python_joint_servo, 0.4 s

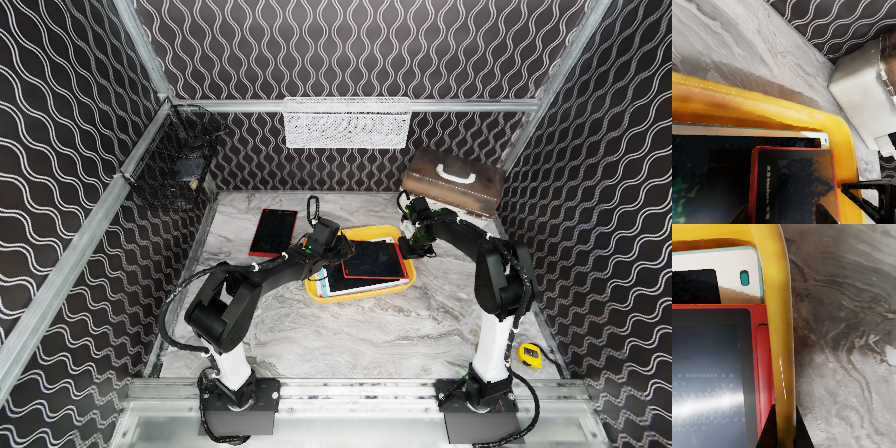R joints 15 115 87 -51 -5 8, 401 -176 57, 15 13 -98, 15 -98 -11, 8. L joints -34 101 62 -3 6 -56, 391 30 111, 56 -48 -67, 13 -76 64, 48. Camera -119 58 882, 62 0 -78, 1 -100 0
right.servo_j([0.270, 2.014, 1.511, -0.884, -0.085, 0.137])
right.gripper.move(0.008)
left.servo_j([-0.592, 1.767, 1.084, -0.052, 0.096, -0.976])
left.gripper.move(0.048)

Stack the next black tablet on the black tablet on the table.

right.servo_j([0.257, 2.008, 1.476, -0.831, -0.172, 0.140])
right.gripper.move(0.000)
left.servo_j([-0.491, 1.729, 0.922, 0.299, 0.406, -1.119])
left.gripper.move(0.036)
